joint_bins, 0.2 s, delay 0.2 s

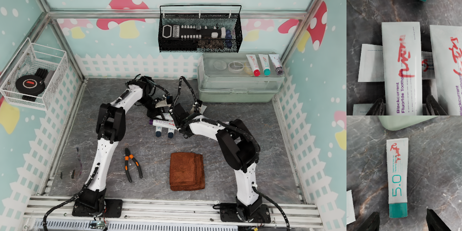R joints 39 116 76 -27 38 54, 411 -107 62, 62 -28 -73, -39 -92 2, 56. L joints -17 149 129 -68 38 70, 458 58 30, -13 -58 -80, -99 0 16, 44. Camera -167 -17 970, 56 2 -83, 3 -100 0

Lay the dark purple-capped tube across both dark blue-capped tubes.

128 128 128 128 128 128 151 129 122 139 117 129 129 119
